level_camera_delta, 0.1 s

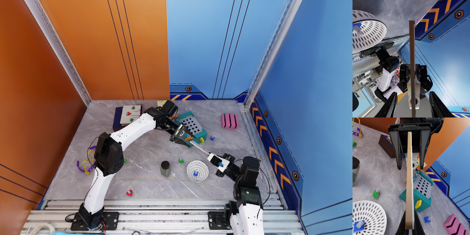R 160 686 363, -63 22 75, 55 -55 63, 5. L 69 672 431, 83 36 -43, 56 -56 60, 43. Camera 879, 0 76 65, 100 0 0

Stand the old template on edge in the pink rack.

R500500500500500500495 L486505508497499501501
